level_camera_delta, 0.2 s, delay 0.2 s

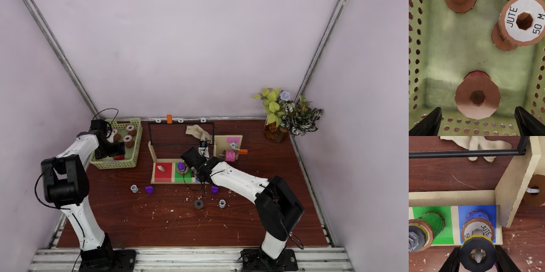R -12 769 452, 0 80 60, 100 2 -2, 39. L -460 823 564, -7 94 33, 98 0 20, 85. Camera 900, -1 77 63, 100 1 0

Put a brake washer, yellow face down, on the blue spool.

R501513505500499499461 L502501505499478499501
